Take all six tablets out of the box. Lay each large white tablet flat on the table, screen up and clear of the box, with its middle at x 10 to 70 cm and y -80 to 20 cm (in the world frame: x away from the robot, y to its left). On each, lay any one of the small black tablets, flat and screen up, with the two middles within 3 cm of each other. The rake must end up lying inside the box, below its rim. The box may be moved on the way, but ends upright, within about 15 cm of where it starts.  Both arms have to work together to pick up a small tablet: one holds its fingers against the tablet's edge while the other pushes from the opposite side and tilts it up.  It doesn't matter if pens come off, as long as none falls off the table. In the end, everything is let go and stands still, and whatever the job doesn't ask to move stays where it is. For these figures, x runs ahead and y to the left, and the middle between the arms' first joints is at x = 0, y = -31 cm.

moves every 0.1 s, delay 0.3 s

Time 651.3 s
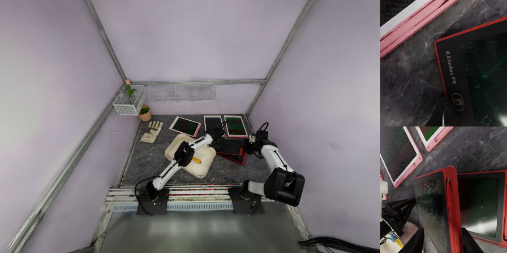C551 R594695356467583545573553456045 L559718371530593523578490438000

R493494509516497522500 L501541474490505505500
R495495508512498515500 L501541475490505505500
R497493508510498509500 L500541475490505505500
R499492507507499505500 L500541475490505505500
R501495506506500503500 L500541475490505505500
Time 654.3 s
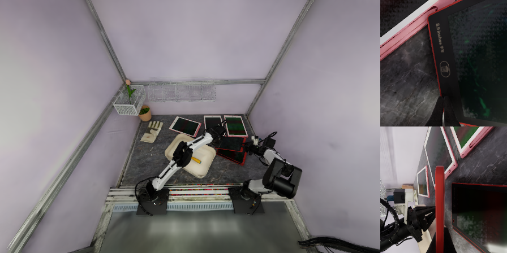C551 R596692364444546569541588474005 L559709368532592522577488437000

R516478535510518504496 L494481502
R517483539509522504496 L494478502
R520486543507527503496 L494475502
R524486545507530503496 L495472503503499498500
R526483547508532501496 L495468503503499497500
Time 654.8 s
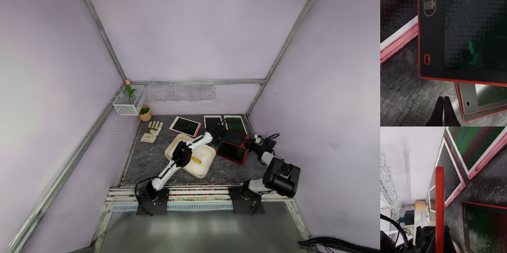C551 R600689373453538580530592474005 L559707368532592522577489437000

R528483547508533500496 L496466503504499496500
R529481548509533499496 L496466503504499496500
R531476550510534499496 L495469503504499497500
R532470551512534498496 L496471504503499497500
R531469550512534498496 L495473503503499498500
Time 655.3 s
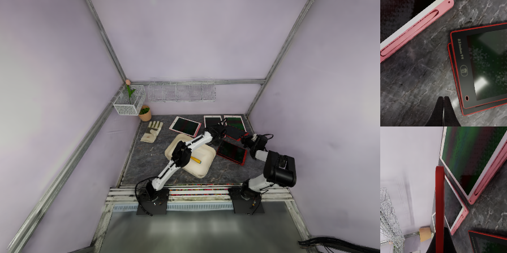C551 R605695388481540589515591462005 L558703367533592523577488437000

R530470548512534498496 L494473503503499498500
R529472547512533498496 L495469503504499497500
R526480544510531498496 L495466504504499497500
R523486541508528498496 L495466503504499497500
R518485529508522498496 L495472503503499497500
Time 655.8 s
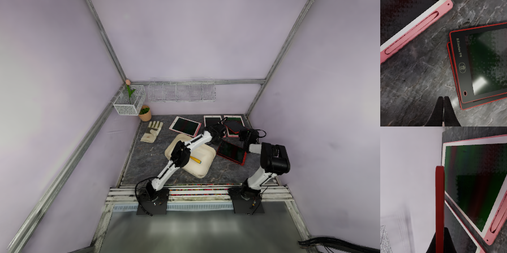C551 R611695404508539592505592460005 L557701366533592522577488437000

R514491519506515498496 L496473504504499497500
R511496512504510498496 L497473505504499497500
R508499513503507498496 L496474504504499497500
R506498513503505498496 L496476504503499497500
R504498512502504499496 L496475504503499497500
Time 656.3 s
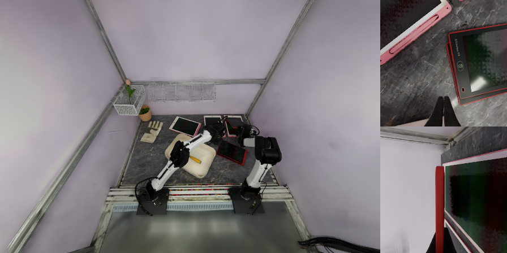C551 R615699413525540588499591459005 L557698366533591523576488437000

R503500509501504499496 L496476504503499498500
R503502508500503499496 L496477505503499498500
R502505507499503499496 L497476505504499497500
R502507506498503499496 L498475506504499497500
R501510505498503499496 L498475506504499497500
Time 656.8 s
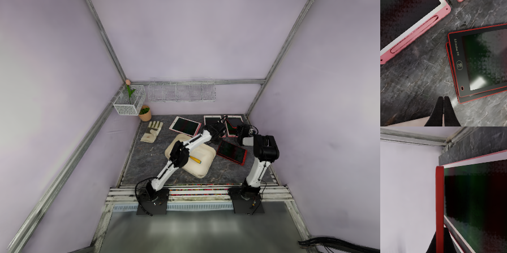C551 R616701416526539588499592460005 L556698365533592522576488437000

R501510504497503499496 L498476506504499497500
R501509502497503499496 L498481506504499497500
R501509501496503499496 L498489504
R501509500496503499496 L499499503
R501509500496503499496 L500507502
